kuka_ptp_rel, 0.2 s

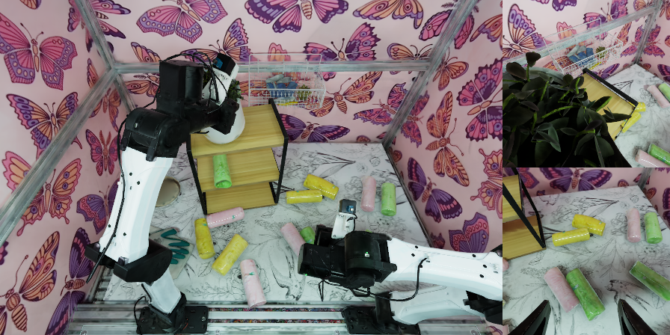R joints 79 71 67 -84 54 88, 171 -148 249, 79 -14 -59, -17 -99 0, 66. L joints -27 97 141 -67 4 8, 368 117 507, 79 -46 -39, -54 -84 -9, 10. Camera -129 66 867, 64 1 -77, 0 -100 -1

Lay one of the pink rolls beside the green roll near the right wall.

R: GRIP(65.9)
L: PTP_REL {A1 -0.12, A2 -0.13, A3 -0.08, A4 0.01, A5 -0.18, A6 0.15}
L: GRIP(0.0)
